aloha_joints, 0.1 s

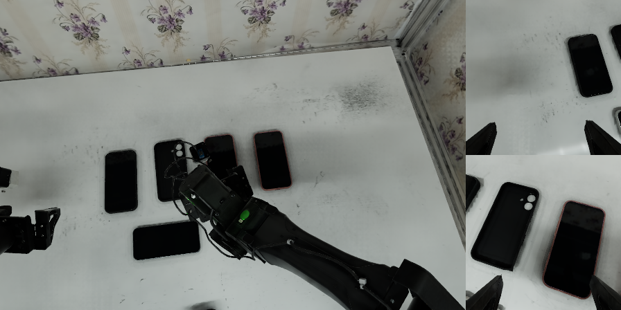R joints 43 116 77 -16 16 20, 389 9 67, 61 19 -77, 31 -95 1, 92. L joints 15 83 58 -32 14 21, 357 354 133, 58 -11 -81, -18 -98 0, 92. Camera 174 -15 761, 37 -5 -93, -13 -99 0
[0.265, 1.445, 1.006, -0.552, 0.250, 0.363, 0.99, 0.756, 2.022, 1.346, -0.272, 0.280, 0.351, 0.99]

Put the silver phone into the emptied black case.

[0.265, 1.445, 1.006, -0.552, 0.250, 0.363, 1.00, 0.740, 1.948, 1.250, -0.110, 0.043, 0.069, 1.00]
